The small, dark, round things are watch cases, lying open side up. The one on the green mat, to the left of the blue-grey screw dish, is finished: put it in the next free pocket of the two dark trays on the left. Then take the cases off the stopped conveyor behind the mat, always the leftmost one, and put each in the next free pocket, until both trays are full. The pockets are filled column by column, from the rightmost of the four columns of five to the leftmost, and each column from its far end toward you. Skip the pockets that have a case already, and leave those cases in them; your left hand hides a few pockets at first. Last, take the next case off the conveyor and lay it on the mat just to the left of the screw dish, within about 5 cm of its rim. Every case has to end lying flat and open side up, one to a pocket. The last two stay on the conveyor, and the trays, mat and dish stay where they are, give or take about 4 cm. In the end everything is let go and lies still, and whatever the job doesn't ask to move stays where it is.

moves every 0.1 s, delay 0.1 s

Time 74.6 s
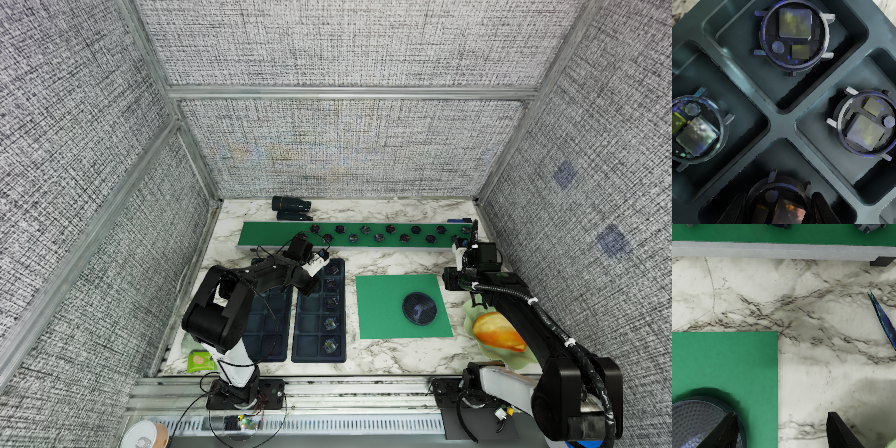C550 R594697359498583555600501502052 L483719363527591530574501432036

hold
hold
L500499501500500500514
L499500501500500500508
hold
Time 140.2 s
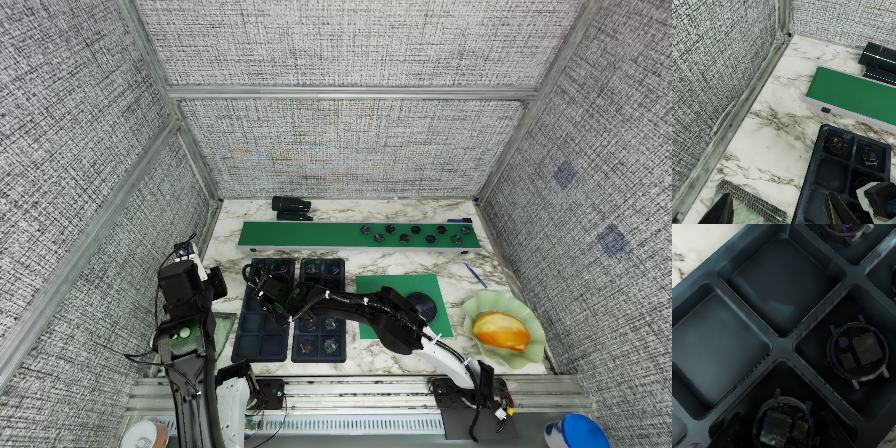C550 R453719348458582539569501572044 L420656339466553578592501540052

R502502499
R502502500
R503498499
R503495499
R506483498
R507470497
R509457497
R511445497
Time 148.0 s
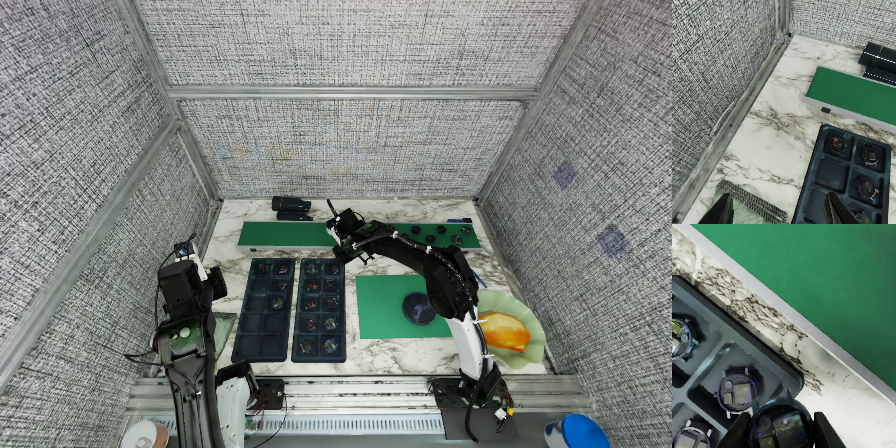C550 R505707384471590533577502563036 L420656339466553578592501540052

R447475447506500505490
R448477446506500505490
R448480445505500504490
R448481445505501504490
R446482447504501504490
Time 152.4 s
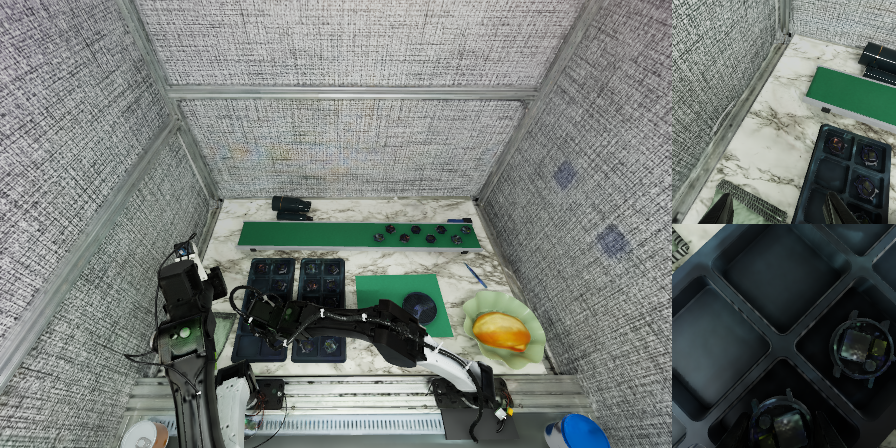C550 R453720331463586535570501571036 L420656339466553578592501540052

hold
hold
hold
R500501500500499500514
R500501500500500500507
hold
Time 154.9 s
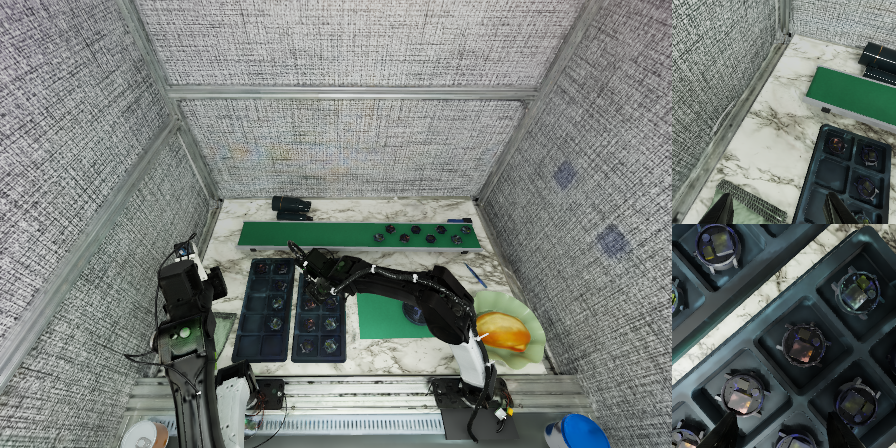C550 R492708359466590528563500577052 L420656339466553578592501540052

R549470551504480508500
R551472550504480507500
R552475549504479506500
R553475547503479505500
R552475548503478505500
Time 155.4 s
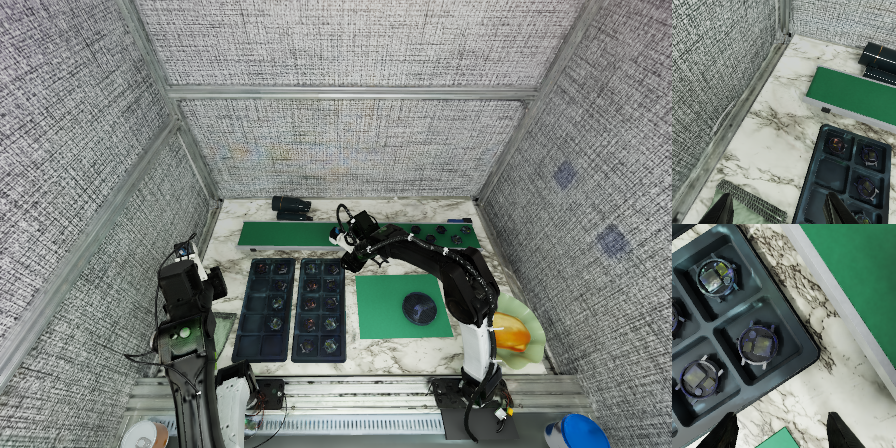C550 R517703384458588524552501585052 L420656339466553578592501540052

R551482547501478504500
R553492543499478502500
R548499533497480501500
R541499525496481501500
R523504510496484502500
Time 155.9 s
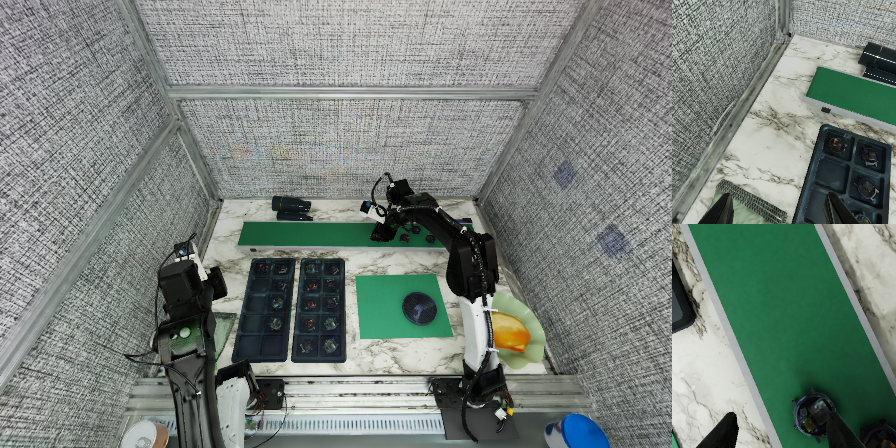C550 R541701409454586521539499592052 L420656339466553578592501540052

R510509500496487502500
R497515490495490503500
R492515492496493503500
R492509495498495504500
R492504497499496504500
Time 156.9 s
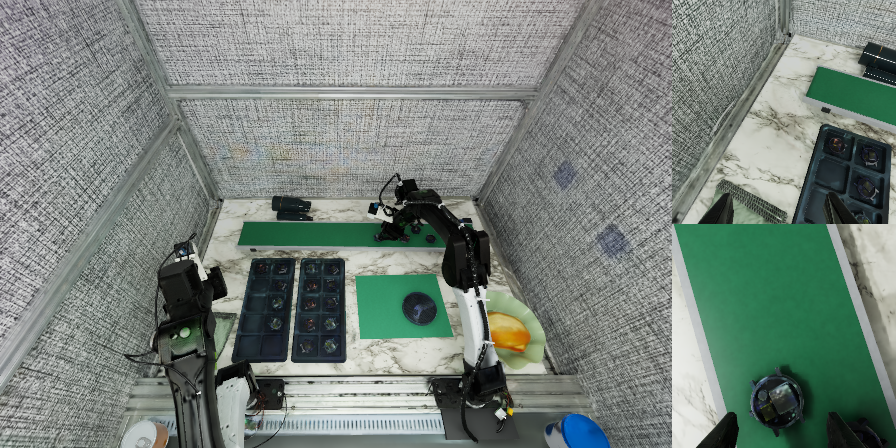C550 R545708412452587514530501595052 L420656339466553578592501540052

R494498496499498503500
R495498496
R497498497
R498499498
hold
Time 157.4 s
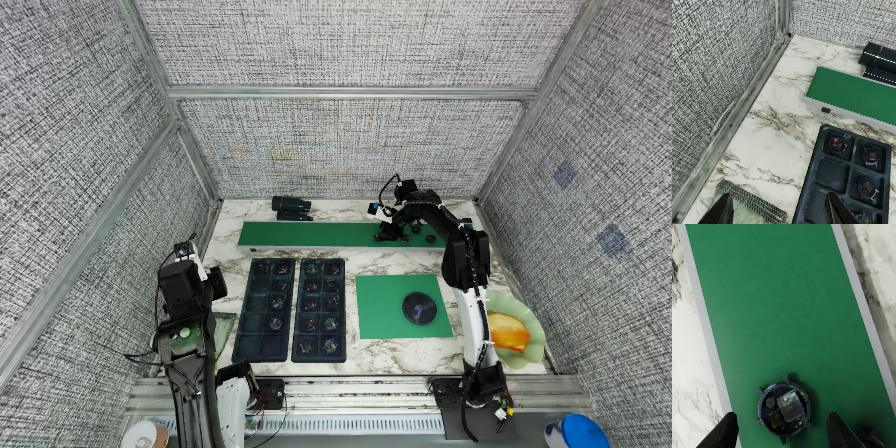C550 R543707411449585513528502596052 L420656339466553578592501540052

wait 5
R501498500
hold
hold
hold
R500503500
R500507501
R499513502
R497515505
R497514507
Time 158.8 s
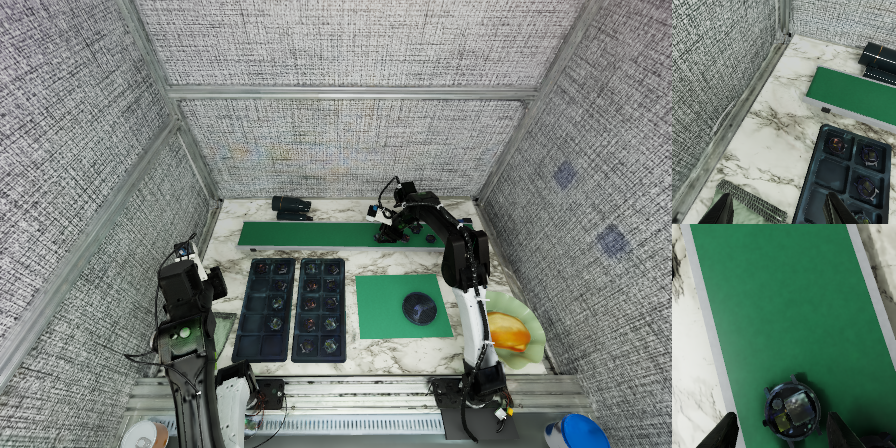C550 R543710410450586511528504596052 L420656339466553578592501540052

R497513507
R498511506
R499511505
R499511504
R499510504
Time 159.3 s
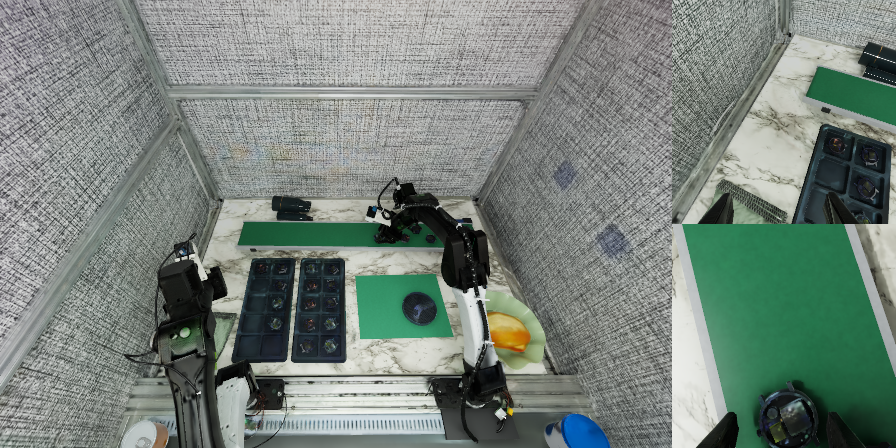C550 R543711410449585512528502596052 L420656339466553578592501540052

R499510503
R499509503
R499508503
R500505502
R500502501
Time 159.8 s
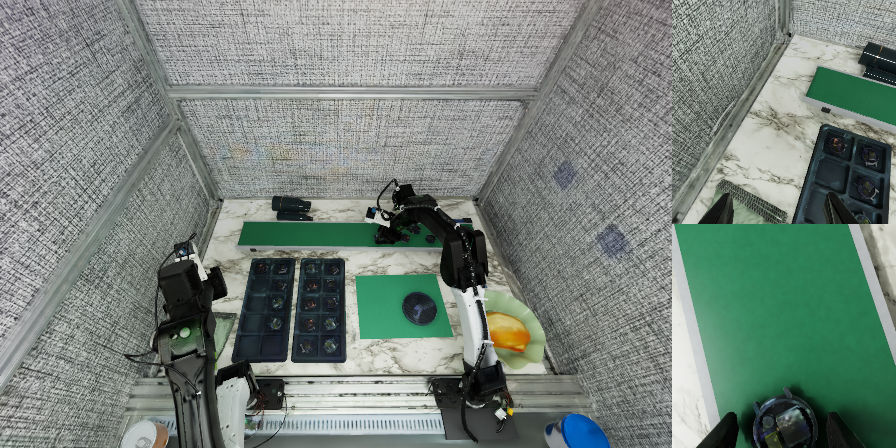C550 R542713411449585512527503596052 L420656339466553578592501540052

hold
hold
hold
hold
R501499500500500500474
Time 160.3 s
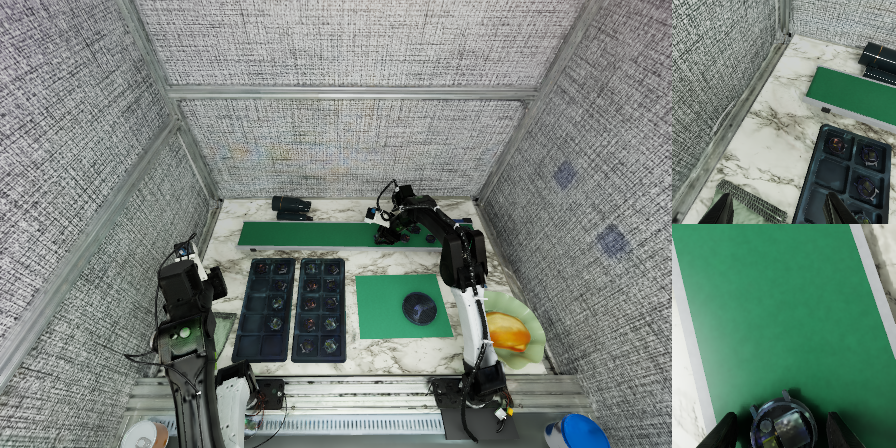C550 R542714411449585512528503596052 L420656339466553578592501540052

R501499500500500500474
R501499500500500500486
R500499500500500500491
R501499500500500500491
R501499500500500500491
R501496499
R501492498
R502481496
R503469494
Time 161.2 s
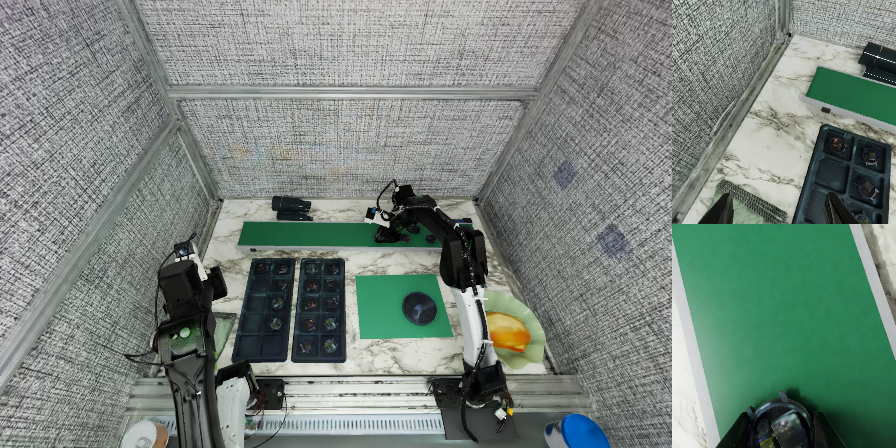C550 R543714411450586512528503596036 L420656339466553578592501540052

R502458492
R501448491
R491448482503499500490
R481452474504498501490
R463463458504496501490
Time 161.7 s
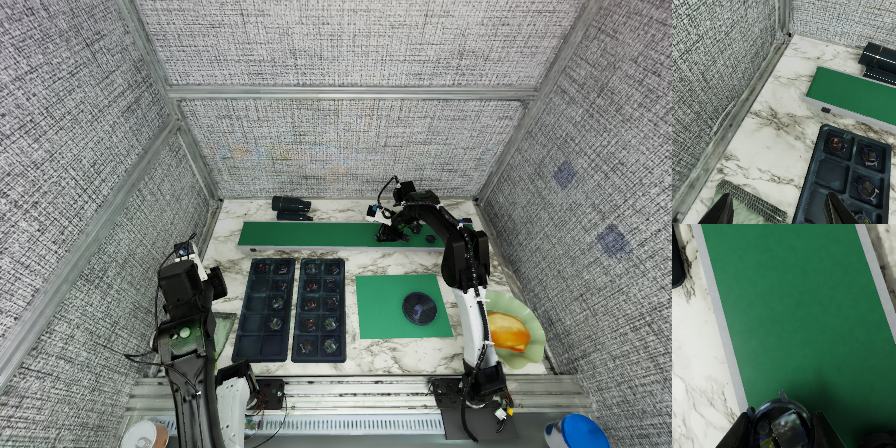C550 R541705406450586509527505596036 L420656339466553578592501540052

R450477446503494501490
R443485443504494501490
R440486446506495502490
R441484449507496503490
R442481452508497504490
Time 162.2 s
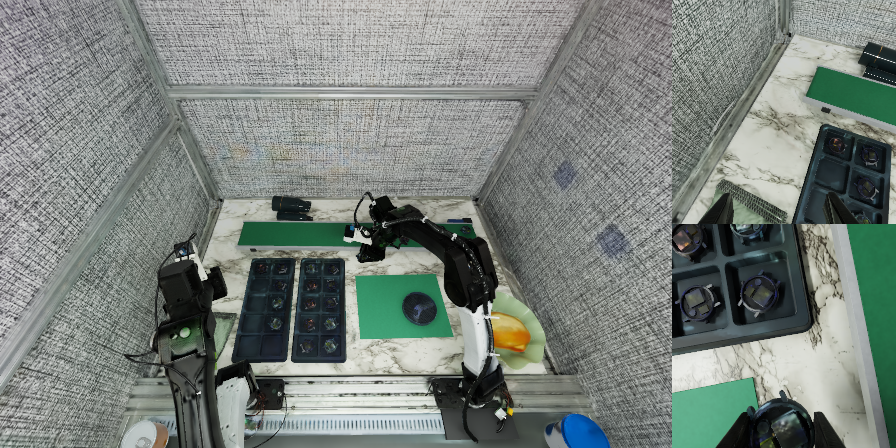C550 R522705380452588500516509598036 L420656339466553578592501540052

R441480453508498504490
R441482452507498504490
R441483451506498504490
R441484450506498504490
R442485450505499505490
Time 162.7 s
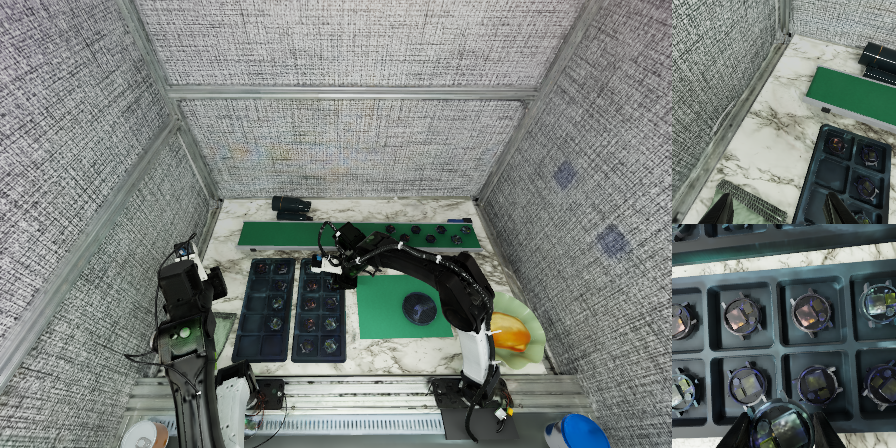C550 R498705355452588497505506600036 L420656339466553578592501540052

R441484450505499505490
R441486450504499505490
R439487451504499505490
R436490454504499505490
R438495455503499504490
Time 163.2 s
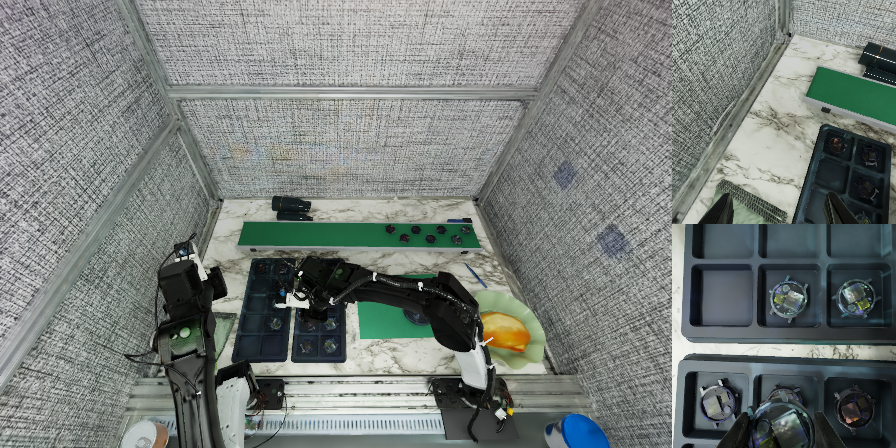C550 R472703326451587494495504600036 L420656339466553578592501540052

R449500465502500503490
R460504474502501502490
R475511490502502501490
R483517501502503501490
R488519508502503502490
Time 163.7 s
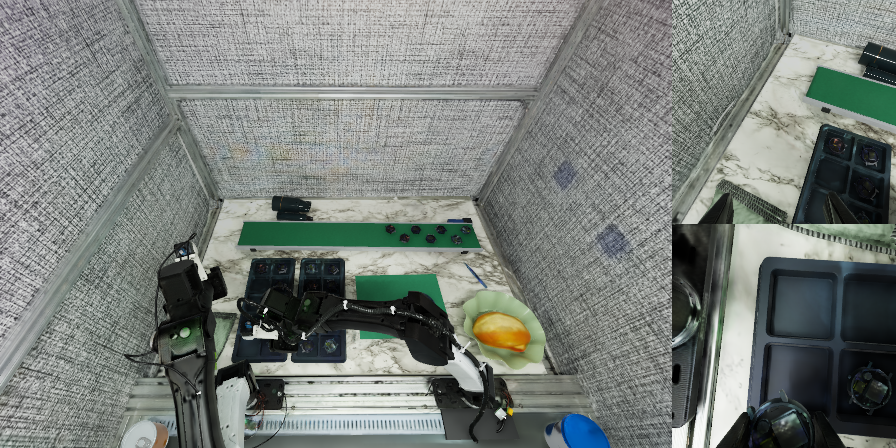C550 R458708312452587492491504600036 L420656339466553578592501540052

R486518509502503503490
R487511509502502504490
R490507508502502504490
R492501507502502504490
R492498507502502504490
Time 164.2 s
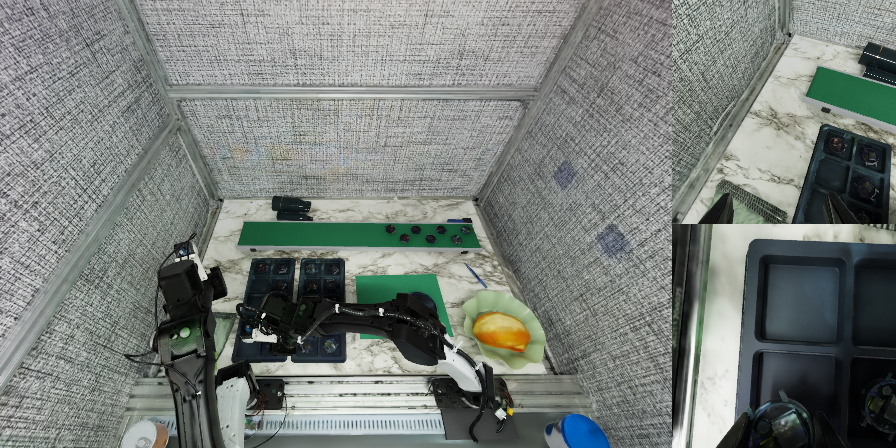C550 R457714313452588493492504600036 L420656339466553578592501540052

R494498506502501504490
R494498506502501503490
R495498506502501503490
R495497505502501502490
R497498505
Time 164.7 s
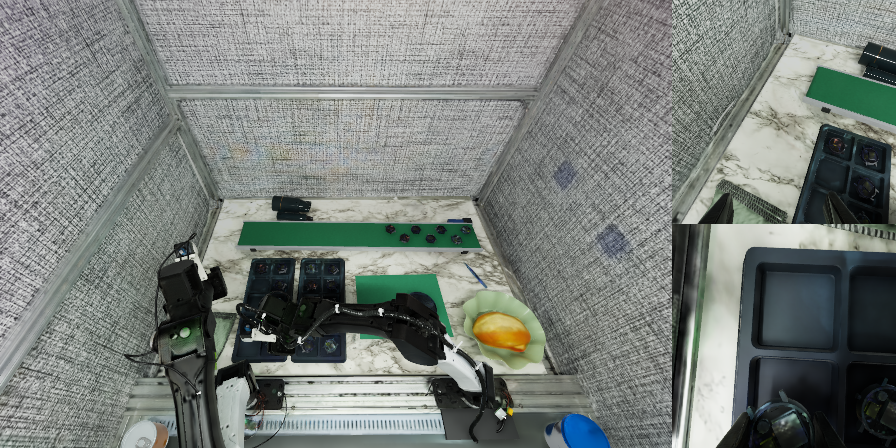C550 R455714313450587494492503600036 L420656339466553578592501540052

R498499503
R499499503
R499500502
hold
hold
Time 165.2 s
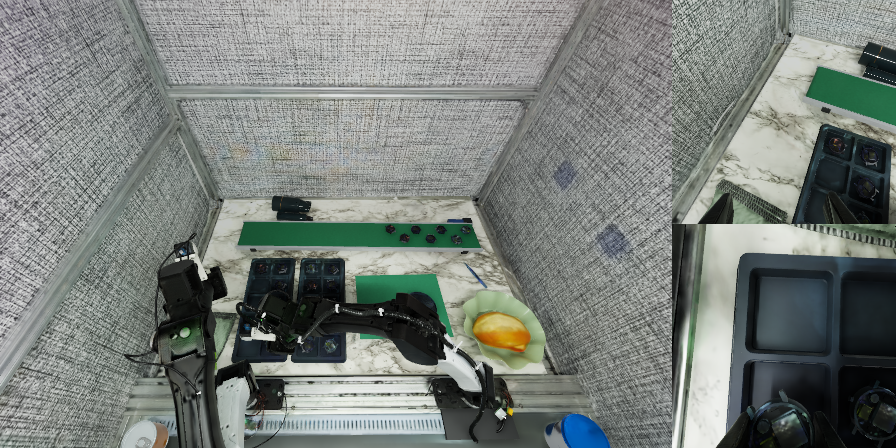C550 R455714314450586495493502600036 L420656339466553578592501540052

hold
R499498500
R499497500
R499497500
R498502500
R498507500
R497513500
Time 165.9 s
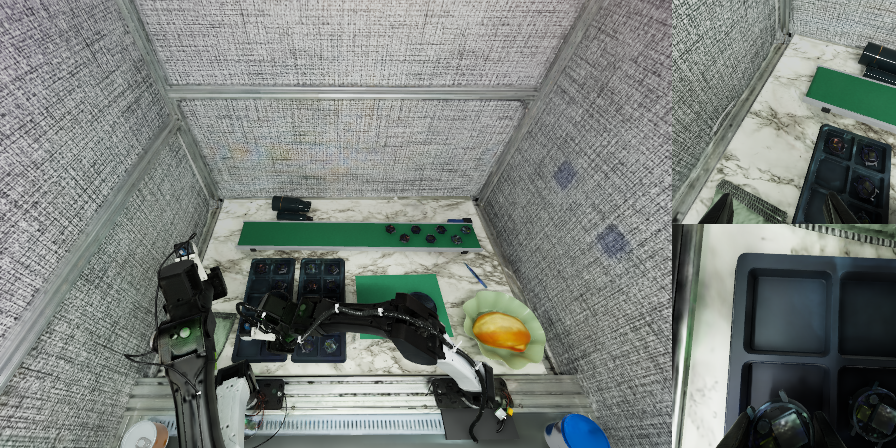C550 R455714314449586495493502600036 L420656339466553578592501540052

R497518500
R497516500
R498513499
R499508499
R500505499
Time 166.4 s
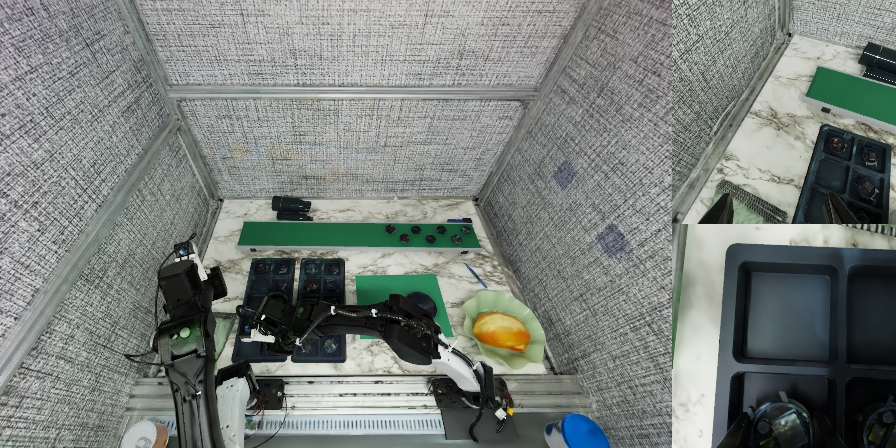C550 R453719315449586495493501600036 L420656339466553578592501540052

R501505498
R502505498
R502505498
R503506498
R503506498
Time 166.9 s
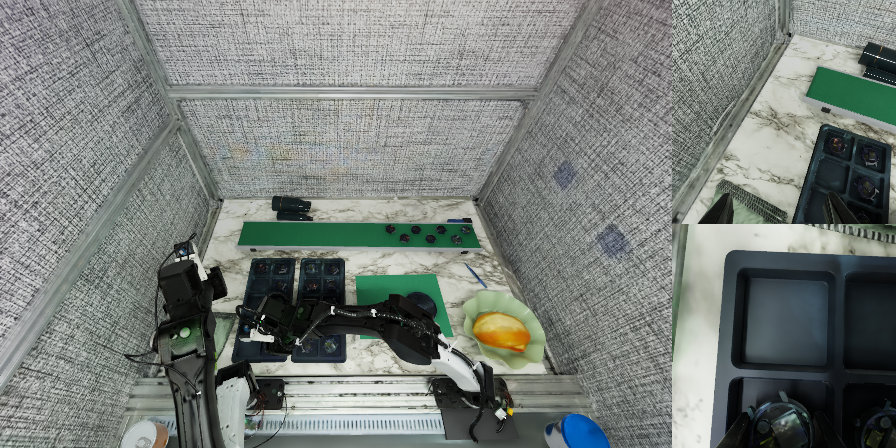C550 R453718315448586496493501600036 L420656339466553578592501540052

R504505498
R502503498
R501501499
hold
hold
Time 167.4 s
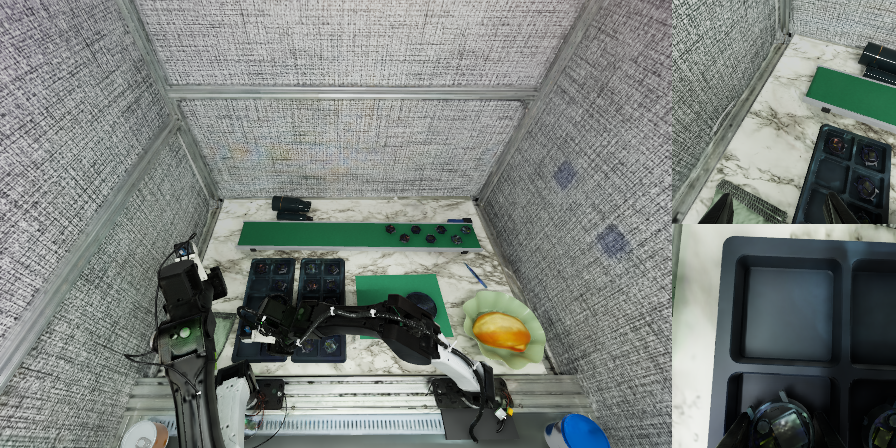C550 R454720315450586495493502600036 L420656339466553578592501540052

R500499500500500501514
R500499500500500500508
hold
hold
hold
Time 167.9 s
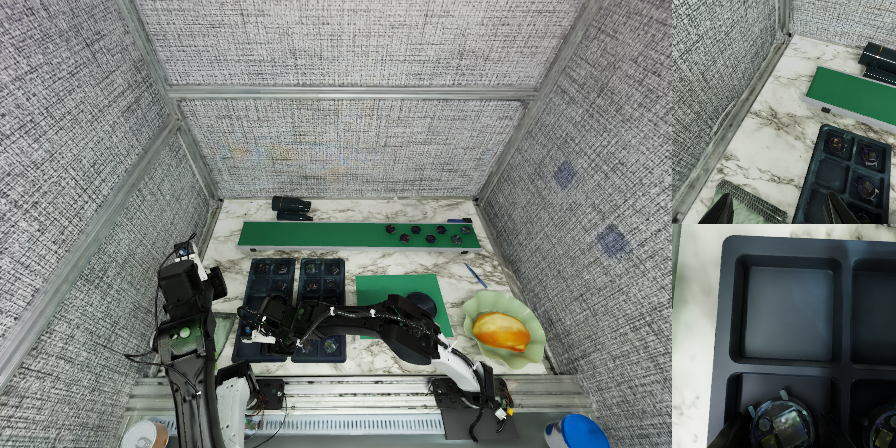C550 R454720315449586495493501600044 L420656339466553578592501540052

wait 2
R501495500
R501491500
R504480499
R506467498
R507455499
R507442500501501503500
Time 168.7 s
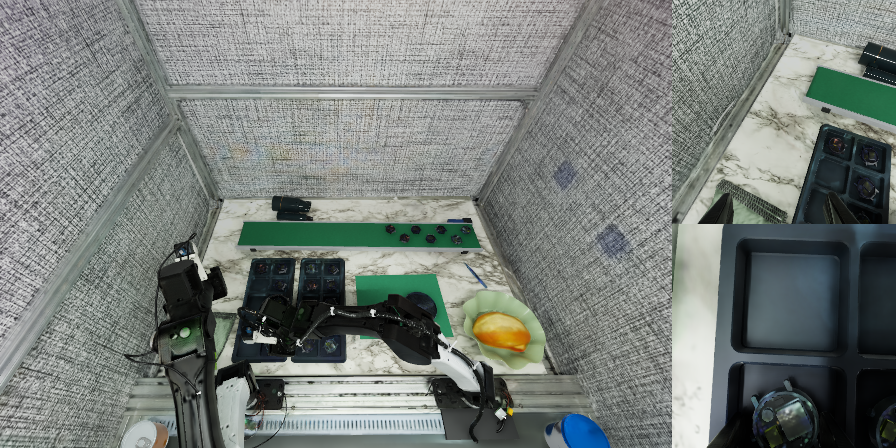C550 R456720314453588494493503600044 L420656339466553578592501540052

R514438509501504506505
R521442517501507507505
R537458535501514507500
R549475550501519506500
R556486561502523507500
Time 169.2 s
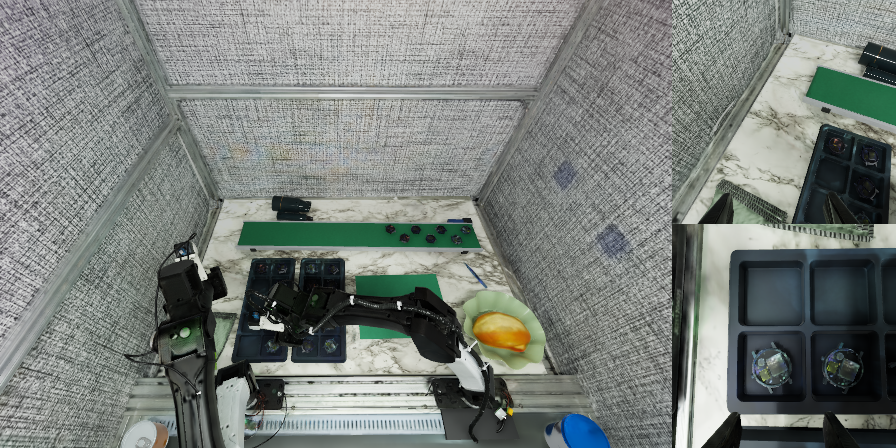C550 R467705321449586499504503600048 L420656339466553578592501540052

R554485566503525509500
R551479567505525512500
R548474567506525513500
R548473567508525513500
R549475567508525512500
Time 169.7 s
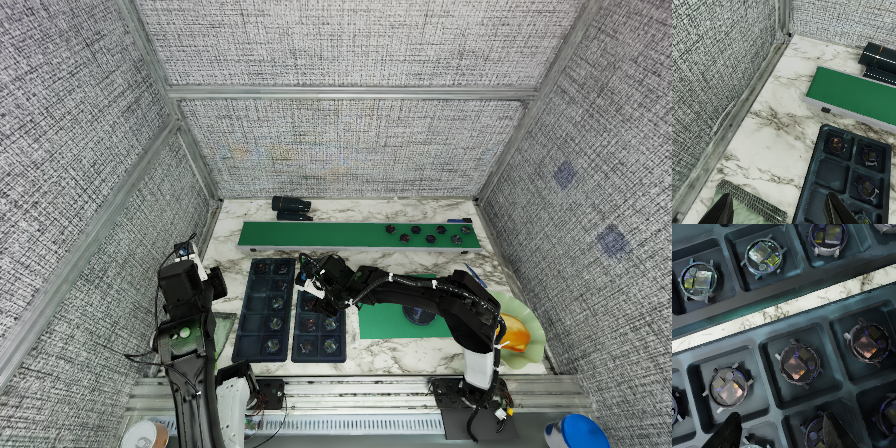C550 R492705347448583518537503593048 L420656339466553578592501540052

R551478567508525511500
R553480566509525511500
R554480567509525510500
R555479566510525509500
R554478567511524508500
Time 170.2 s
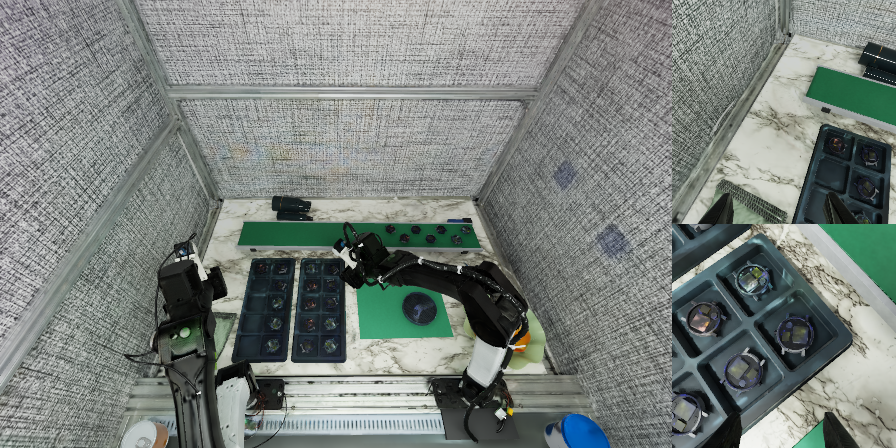C550 R515704373452578540567503574048 L420656339466553578592501540052

R555479566511524508500
R556481566511525507500
R557485566511525506500
R556488568510525504500
R556487570510525504500
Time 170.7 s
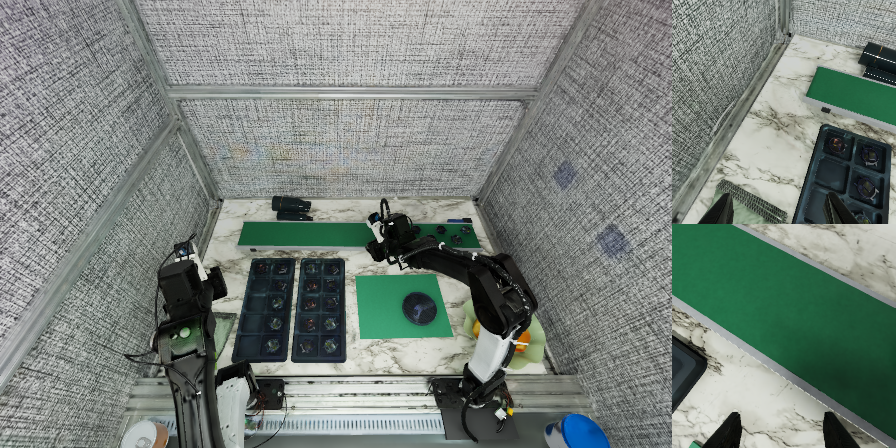C550 R537702396463572559586502551048 L420656339466553578592501540052

R549486564511522503500
R544487557511520503500
R528496541509514502500
R515504531507509502500
R505509520506505501500
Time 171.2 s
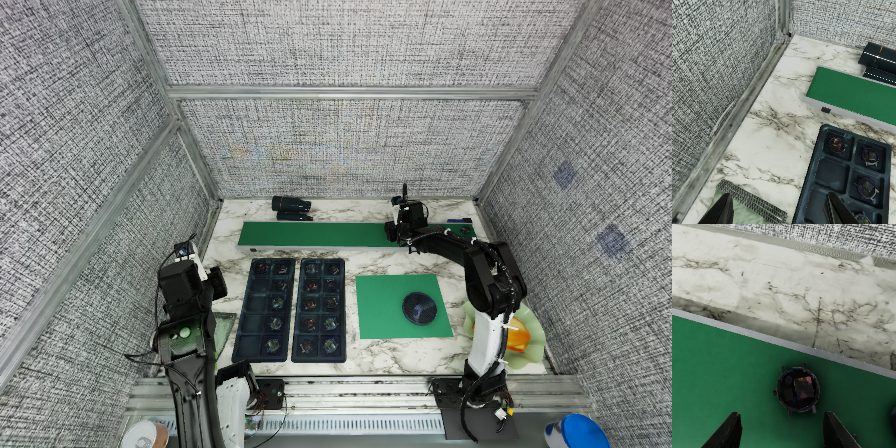C550 R555704416479567571596501527048 L420656339466553578592501540052

R502509516506503501500
R500502514506502501500
R500497512506502501500
R501494510505502501500
R501493508505502501500
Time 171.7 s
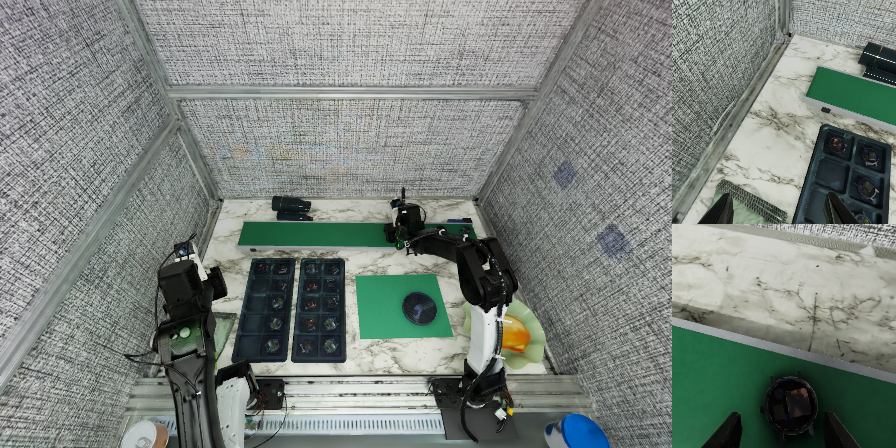C550 R555709419480567572597501526048 L420656339466553578592501540052

R501493508504501500500
R501493507504501500500
R501494507504501500500
R501494506504501500500
R501495505503501500500
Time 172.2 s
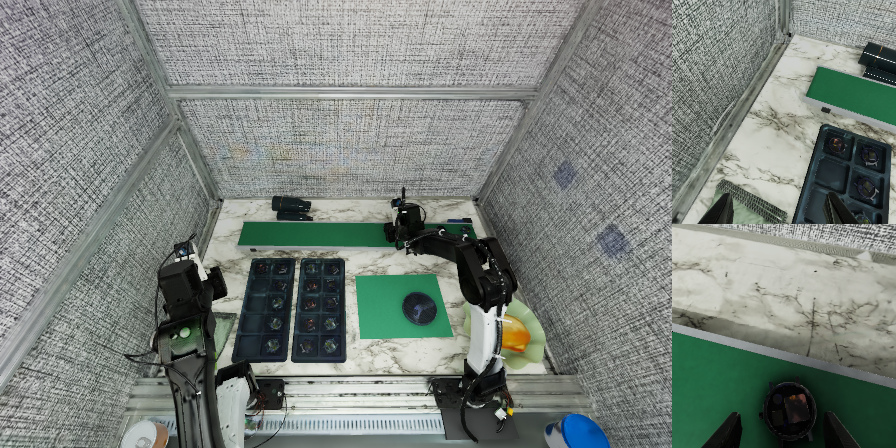C550 R555708420480565574597501525048 L420656339466553578592501540052

R501497503
R501498502
R500499501
hold
hold
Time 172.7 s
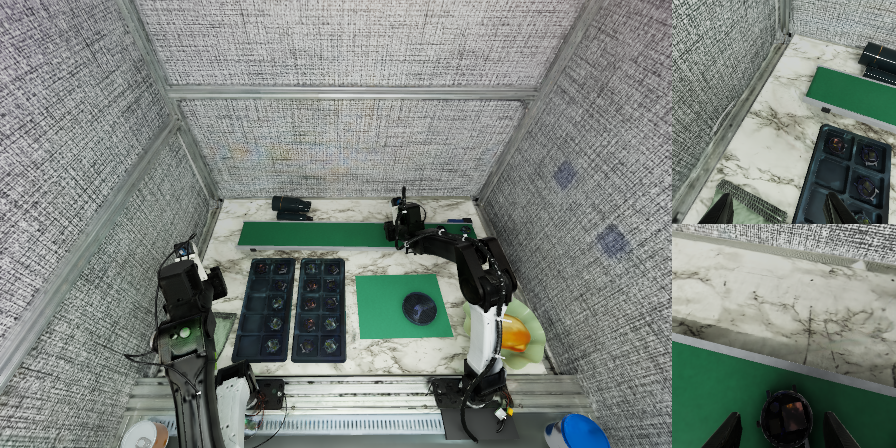C550 R555707421481563575597500524048 L420656339466553578592501540052

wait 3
R502502501
R503504502
R502508503
R501512503
R499514503
R498513504
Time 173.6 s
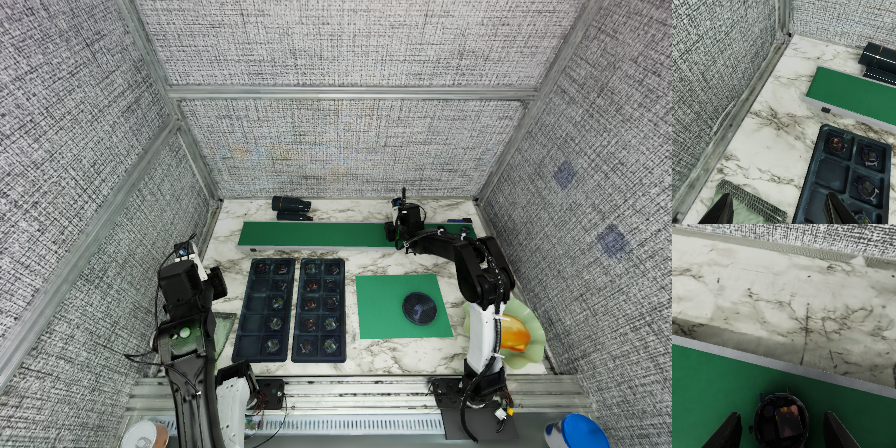C550 R556711422482564574597500524048 L420656339466553578592501540052

R499509503
R499506503
R499501503
hold
hold
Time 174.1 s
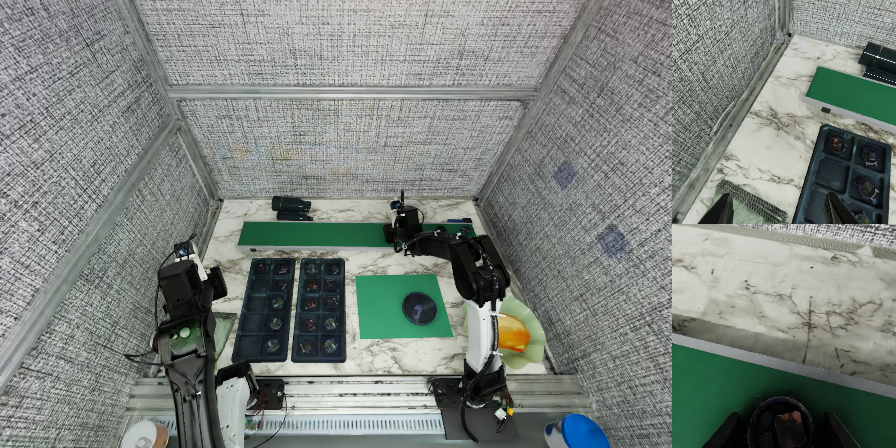C550 R556713423482564575597500524048 L420656339466553578592501540052

hold
hold
hold
hold
R499501499500499500478
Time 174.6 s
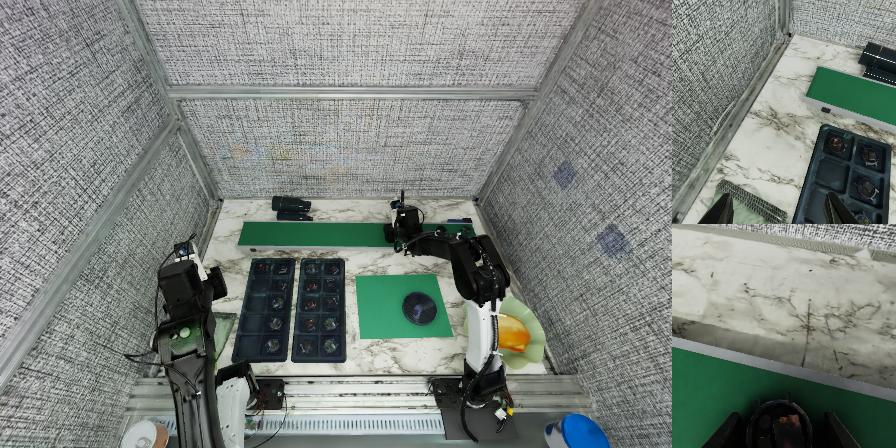C550 R556713423482563575597500524048 L420656339466553578592501540052

R499501499500499500478
R499502499500499500488
R499501499499499500491
R500501499499500500491
R500501499499500500491
R501498498
R501494497
R501483495
R502471492
R501460489
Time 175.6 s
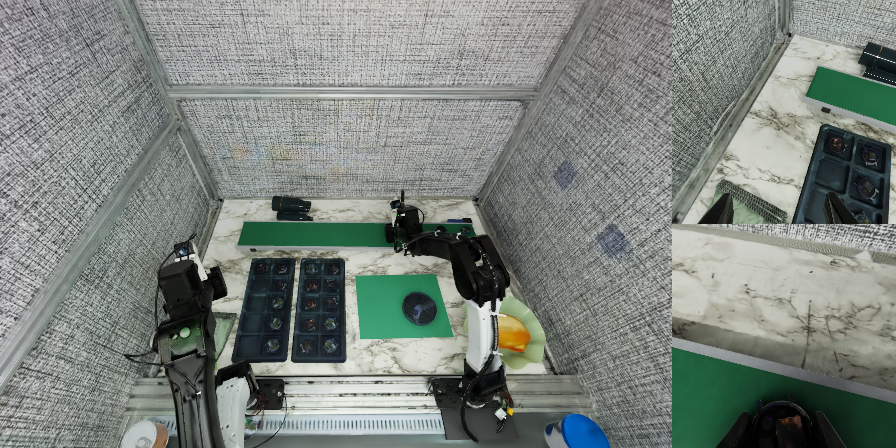C550 R556713423481564575597500524036 L420656339466553578592501540052

R500450487
R484450484502497501490
R470458481503495501490
R447472472502491501490
R430484463500489501490
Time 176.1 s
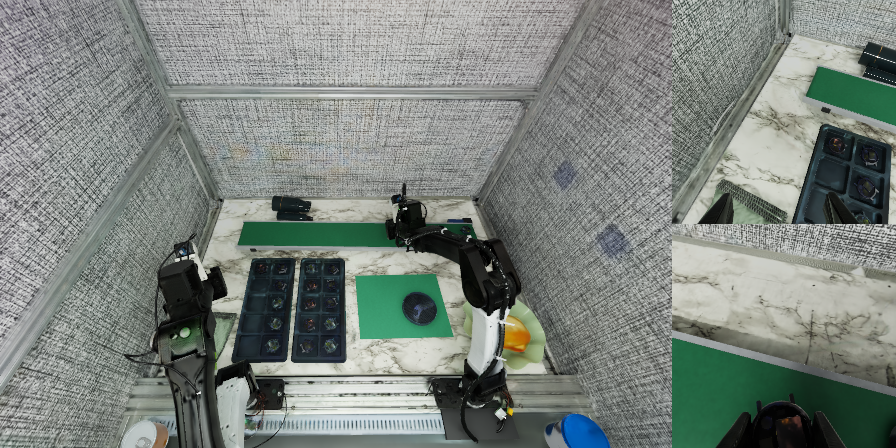C550 R550702418478563574596500529036 L420656339466553578592501540052

R422490457500488501490
R424491455500489500490
R428490456500491500490
R430489459501492500490
R430489462501492501490
